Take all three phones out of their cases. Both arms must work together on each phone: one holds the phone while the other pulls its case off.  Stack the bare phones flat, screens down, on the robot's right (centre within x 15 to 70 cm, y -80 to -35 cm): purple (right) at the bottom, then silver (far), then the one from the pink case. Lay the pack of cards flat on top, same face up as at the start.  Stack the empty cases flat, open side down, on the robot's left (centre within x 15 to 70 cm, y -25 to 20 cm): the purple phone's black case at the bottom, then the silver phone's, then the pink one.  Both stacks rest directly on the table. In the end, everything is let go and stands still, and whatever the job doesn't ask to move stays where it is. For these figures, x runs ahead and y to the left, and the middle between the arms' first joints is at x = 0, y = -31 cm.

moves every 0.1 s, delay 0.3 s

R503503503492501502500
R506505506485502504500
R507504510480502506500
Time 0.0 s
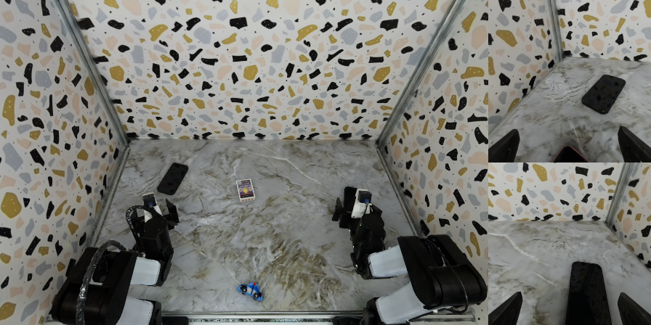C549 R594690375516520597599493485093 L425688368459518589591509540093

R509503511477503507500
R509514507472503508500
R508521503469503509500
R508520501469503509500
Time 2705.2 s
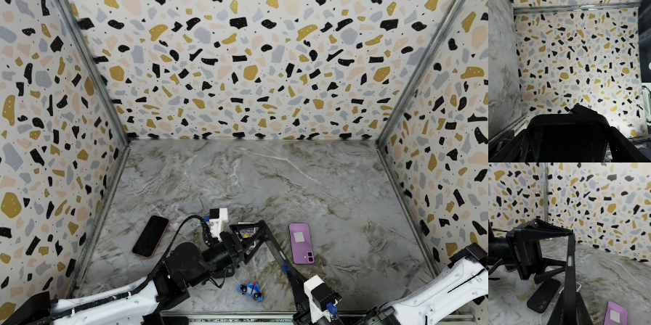C549 R525646300451499587587491549009 L513650326587490548493401492074

L502500496498503499490
L502499497
L502499497
L502498497
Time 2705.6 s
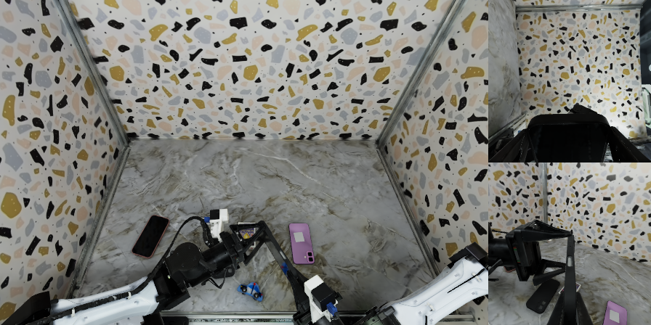C549 R525646300451499587587491549009 L513651326587491548493400494074

L502498497
L502497497
R501498501 L502497497
R501498501 L502497497
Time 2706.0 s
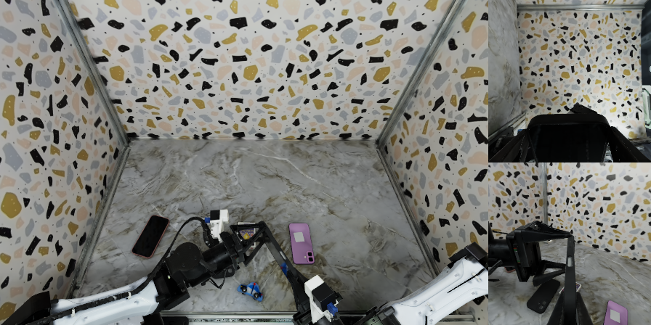C549 R525646300451499587587492549009 L513651325587492548493400496074

R501498501 L501497498
R501498501 L501497498
R500498501 L501497498501501499514
R500498501 L501497498501501499510
L500498500501500500506
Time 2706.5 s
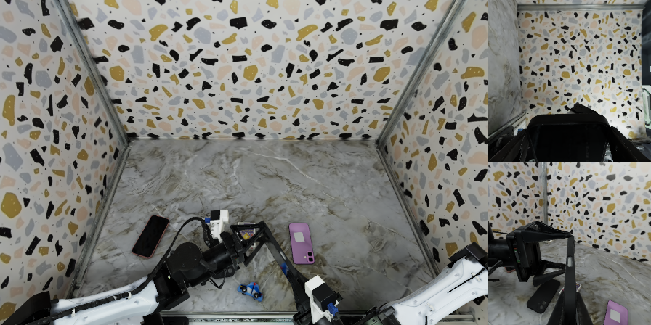C549 R525646300451499587587492549009 L513652325587492548493400496074

R501502501502501496493 L499501504502497502500
R501503502503501495493 L498503505502496503500
R501503501503501495493 L498503505502496503500
R501503501503501495493 L498503505502496503500
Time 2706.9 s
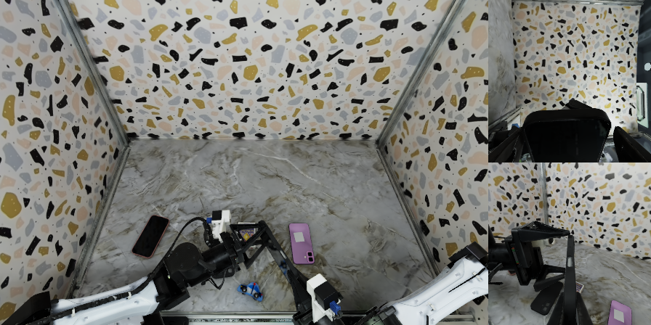C549 R525645300451499587587496549009 L514650324589489544489401498084

R501503501502501496493 L499503504502497503500
R501503501502501497493 L499503503501498502500
R502502501 L500503502
L500503501
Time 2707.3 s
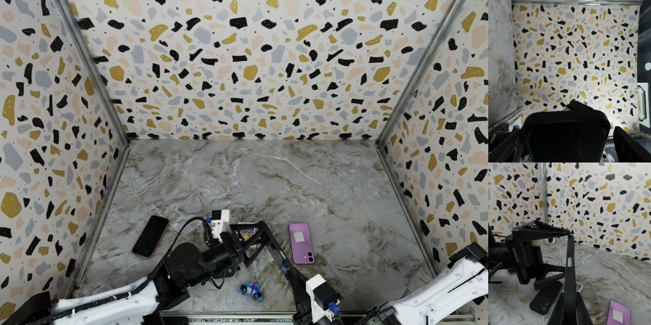C549 R525645300451499587587494549009 L514650324589489545490401496084

L500502500
R502501501
hold
hold
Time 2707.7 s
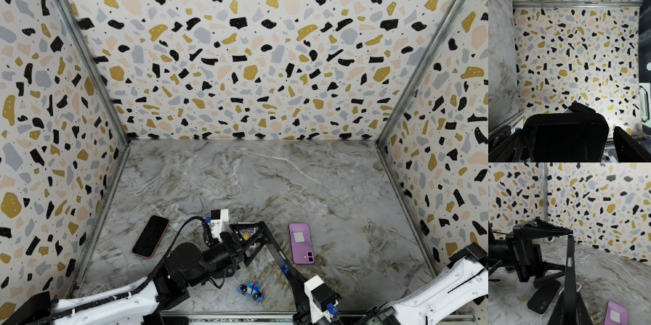C549 R525645300451499587587492549009 L513650325588490546491401495084

hold
R502501501
hold
R502501501
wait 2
R501499501
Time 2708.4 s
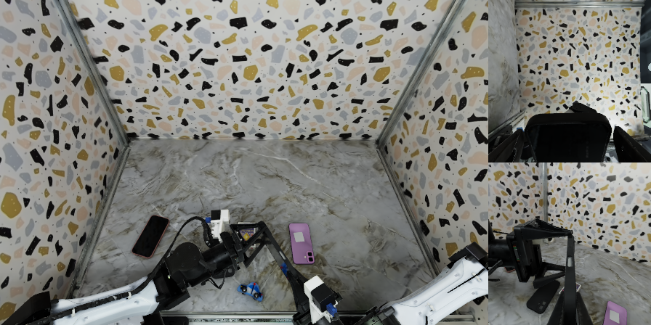C549 R525646300451499587587491549009 L513651325588491547492400495084

R501498501
L499499500
L498500499
L496500498
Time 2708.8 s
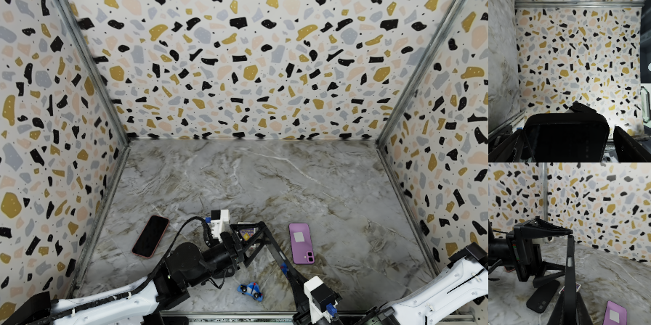C549 R525646300451499587587491549009 L513651325588491547492400495084

L495501497
L496503498
L498504499
L499504500
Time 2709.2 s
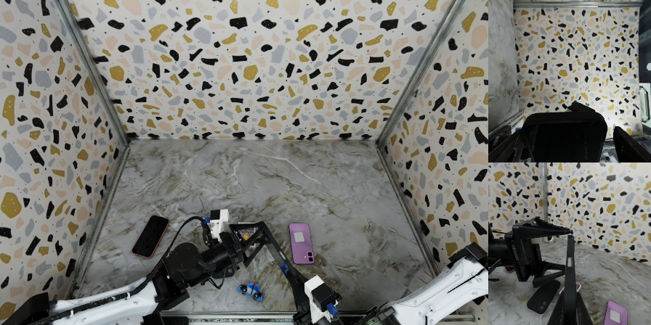C549 R525646300451499587587492549009 L513650324588490546491401495084

L499504500
L499504500
L499503500
hold
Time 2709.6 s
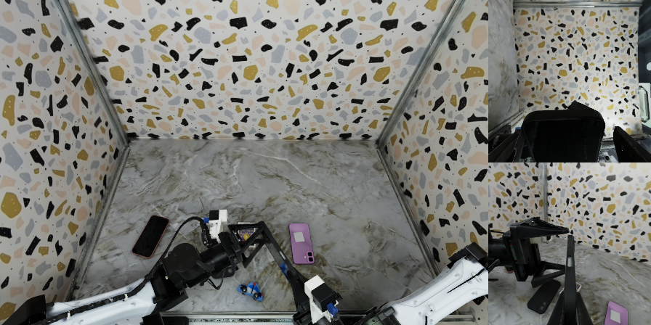C549 R525645300451499587587492549009 L512650324588490546491401495084

hold
hold
L501500501
L502500502
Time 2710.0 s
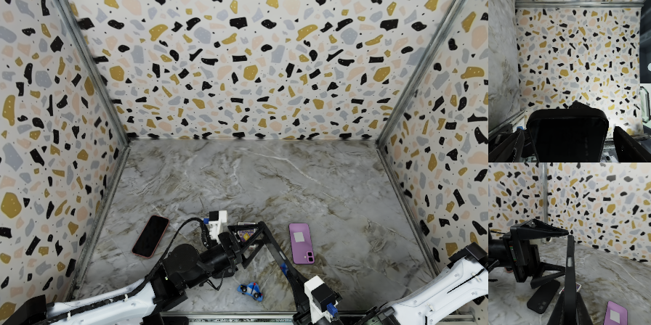C549 R525646300451499587587492549009 L512651324588491546492400496083

L502500502
L502499502
L501498501
L501497501
L501497501
L501497501
L501497501
L500496501
L500496500
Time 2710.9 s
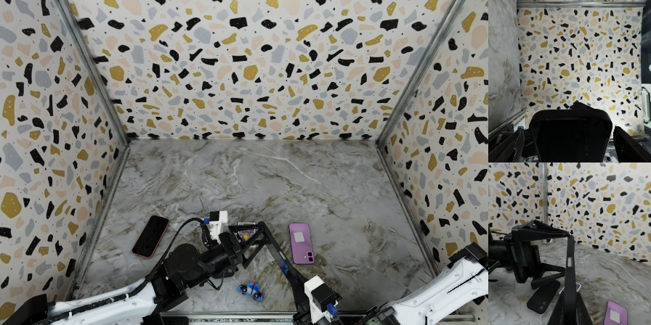C549 R525646300451499587587492549009 L513652324588492547493400496083

L500496500
L500497499
L500497499
L500497500
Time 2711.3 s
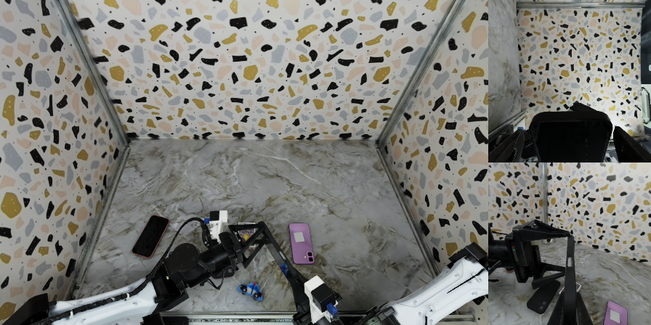C549 R525646300451499587587492549009 L513652325588491547492400496083

L500497500500500500476
L500497500500500500476
L500499500500500500487
L500499500500500500487
L500499500500500500487
hold
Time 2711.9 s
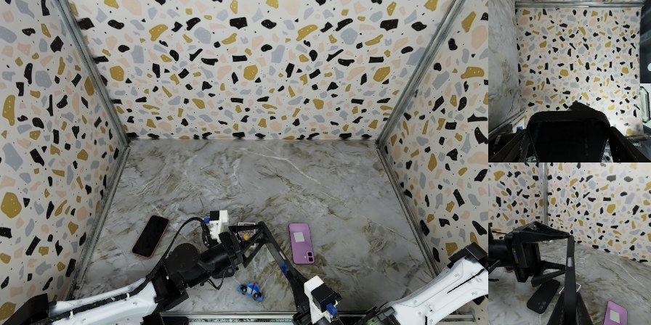C549 R525646300451499587587491549009 L513651324588491546492400496074

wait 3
L507496504501502500490
L513495508501504501490
L515494509502505501490
R498501499 L512493507502504499490
R495503497499497499493 L509498505501503499490
R493504496499496499493 L509499504
R493503495499495499493 L510498505
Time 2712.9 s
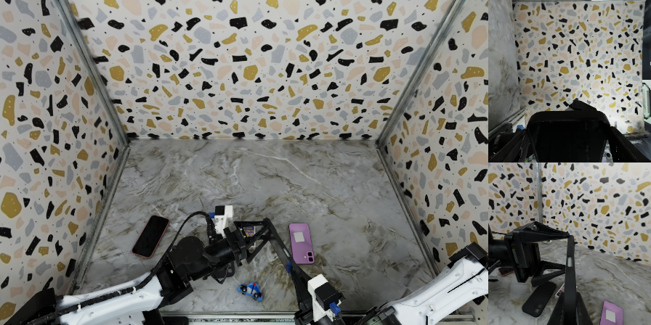C549 R527645301455497589589492544009 L516650326590492543493400495074

R492503494498495499493 L510498506500502499490
R491503493498494499493 L510497506
R490504492498494499493 L510497505500503500490
R490503491498494499493 L510496505
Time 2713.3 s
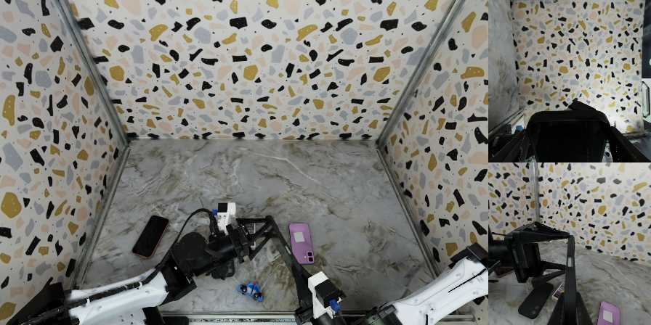C549 R528645302457497590590492543008 L517650328590491542492400495074

R489502490498493499493 L510495505
R489501490498493499493 L510495505501502498490
R488501489498493499493 L509495504
R488501489498493499493 L508495503
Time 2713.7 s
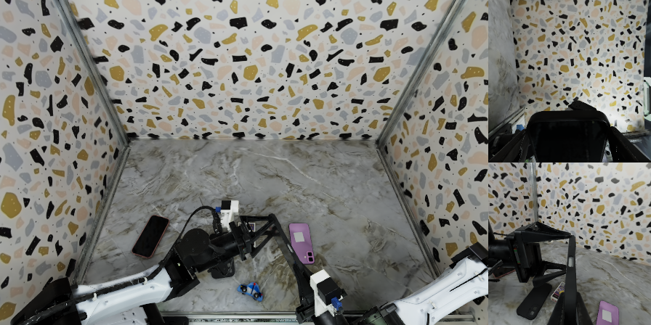C549 R529645303458497591590493542008 L519650329591492540493400496074

R487501488498493499493 L506494502
R487501488498493500493 L506494503
R487501488498493500493 L505495503
R487501488498493500493 L505495503
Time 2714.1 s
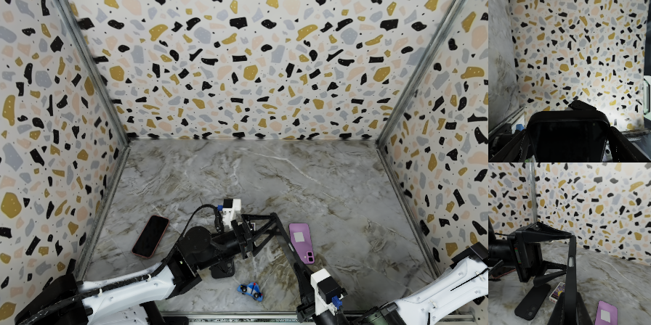C549 R529645304458497591591492541008 L520650330592491538492400495074

R487501488498493500493 L505495503
R487501488498493500493 L505495503
R487501488498493500493 L505495503
R487501488498493500493 L505495503
R487501488498493500493 L505495503
R487501488498493500493 L506495502
R487501488498493500493 L506495502
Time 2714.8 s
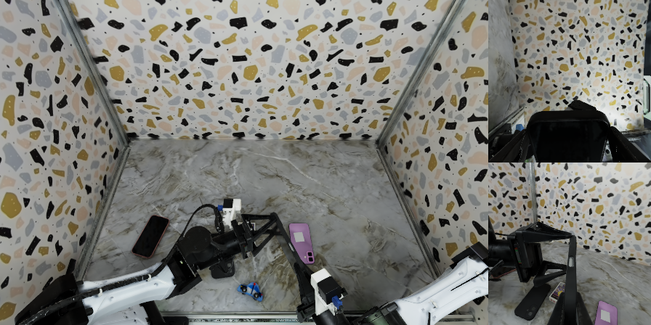C549 R529645304458497591591492541008 L520650330592491538492400495074

R487501488498493500493 L507496504
R487502488498493500493 L509496506500501499490
R487502488498493500493 L512496507
R487502487498492500493 L513495507500502499490
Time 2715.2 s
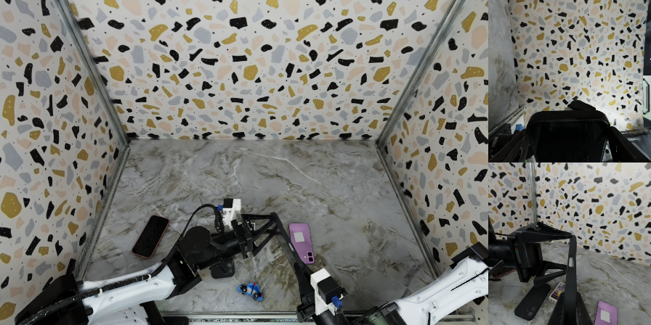C549 R529645304458497591591492541008 L520650330592491538492400495074

R486502486498492500493 L514495506
R485503485497491500493 L514495506500502499490
R484504485497491501492 L512496505
R484504484497491501492 L510497504
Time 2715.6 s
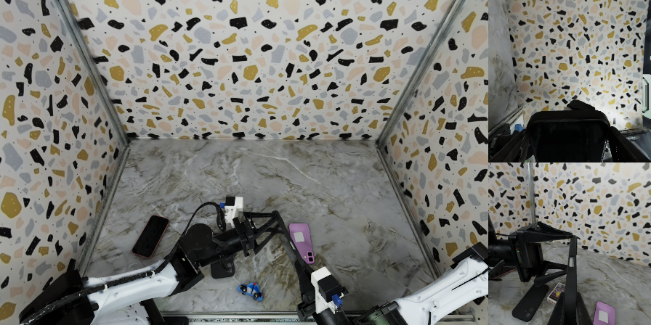C549 R530644305459497591591491540009 L521649331593490536492400495074

R483504483497491500492 L509497503
R483504483497491500492 L509497503
R483504483497491500492 L508497503
R483503483498491500492 L508496502
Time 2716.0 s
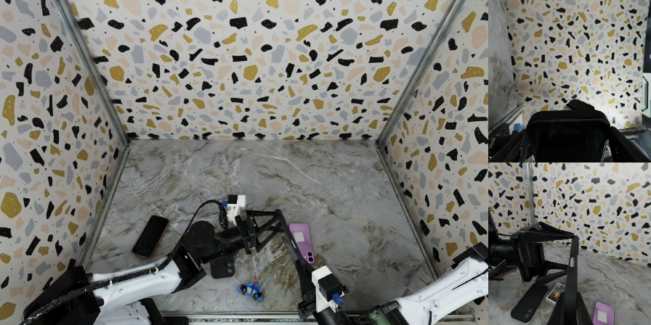C549 R530644305460497592591491540009 L522649332593490535491400495074

R483503483498491500492 L508496502
R483503483498491500492 L508496502
R483503483497491500492 L508496502
R483503483497491500492 L508496503
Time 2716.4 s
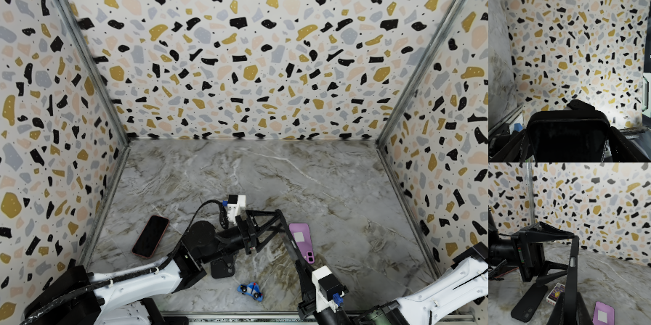C549 R530644305460497592591491540009 L522649332593490535491400495074

R483503483497491500492 L508496502
R483503483498491500492 L508496502
R483503483498491500492 L508496502
R483503483498491500492 L508496502
R483503483498491500492 L508496502
R483503483497491500492 L510496503
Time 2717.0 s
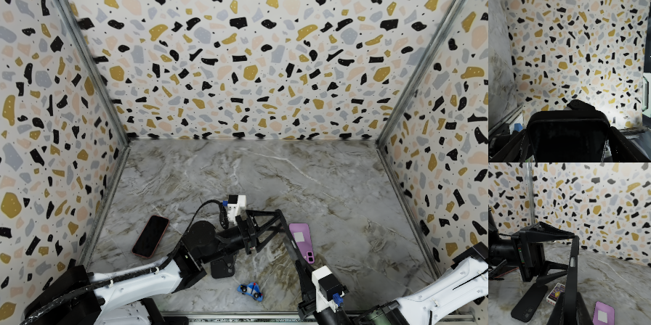C549 R530644305460497591591492540009 L522649332593490535491400495074

R483504483497491501492 L512497504500501500490
R483504483497491501492 L514497505
R483504483497491500492 L515497506500502500490
R483504483497491500492 L513496505
